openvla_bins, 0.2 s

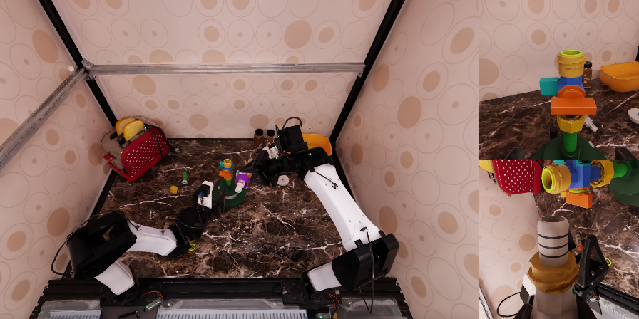R 25 45 713, -78 21 58, 53 72 45, 31. L -86 107 815, 35 -72 59, 94 28 -21, 62. Camera 878, 1 -64 -77

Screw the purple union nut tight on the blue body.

128 128 128 128 128 128 59 129 125 130 128 128 127 179
